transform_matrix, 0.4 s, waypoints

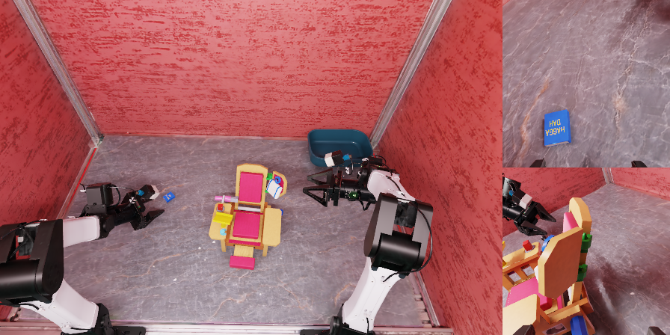R 393 -242 172, 28 94 -20, 88 -33 -34, 65. L 374 238 65, 60 -61 -51, -78 -58 -23, 49. Camera -117 -55 872, 63 -1 -78, 1 -100 2
right matrix: 0.384 0.881 0.276 0.393 0.082 -0.331 0.940 -0.242 0.920 -0.339 -0.199 0.172; gripper: 0.065
left matrix: 0.156 -0.784 0.601 0.374 -0.538 -0.578 -0.614 0.238 0.828 -0.228 -0.512 0.065; gripper: 0.049

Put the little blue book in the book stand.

right matrix: 0.383 0.881 0.276 0.393 0.080 -0.330 0.941 -0.242 0.920 -0.338 -0.197 0.172; gripper: 0.066
left matrix: 0.314 -0.735 0.601 0.398 -0.397 -0.677 -0.620 0.262 0.862 -0.044 -0.505 0.048; gripper: 0.050
